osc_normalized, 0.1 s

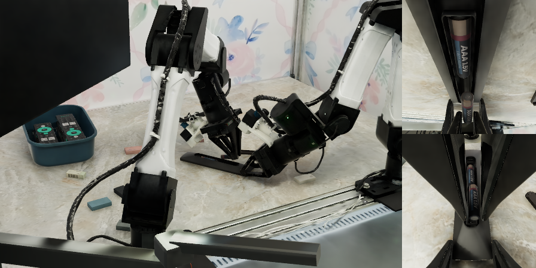R 195 -35 17, 66 44 -61, 55 -83 0, 43. L 230 -14 45, -34 -26 -90, 56 -83 2, 9. Camera -829 658 639, 80 -44 -40, -48 -88 1

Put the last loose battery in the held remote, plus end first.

[0.000, 0.000, 0.000, 0.000, 0.000, 0.000, 0.28, -0.002, 0.002, -0.014, 0.005, 0.004, 0.000, 1.00]
